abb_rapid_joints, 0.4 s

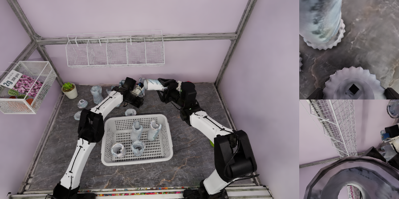R joints 15 92 60 26 -25 100, 461 -112 295, 77 63 -8, -20 11 -97, 56. L joints -25 151 137 -44 6 10, 564 20 44, 43 -31 -85, -60 -80 -1, 69. Camera -116 -50 876, 64 -1 -77, -3 -100 -1
T_ROB_R: MoveAbsJ [14.8,91.8,60.5,26.4,-25.1,100.1], vmax, fine, tool0;
T_ROB_R: g_MoveTo 56.3;
T_ROB_L: MoveAbsJ [-25.3,151.5,137.0,-44.0,5.7,10.1], vmax, fine, tool0;
T_ROB_L: g_MoveTo 69.2;

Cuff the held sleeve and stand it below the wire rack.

T_ROB_R: MoveAbsJ [16.9,94.0,58.6,36.0,-20.6,93.8], vmax, fine, tool0;
T_ROB_R: g_MoveTo 15.3;
T_ROB_L: MoveAbsJ [-24.8,143.1,124.7,-33.6,5.7,6.8], vmax, fine, tool0;
T_ROB_L: g_MoveTo 27.7;
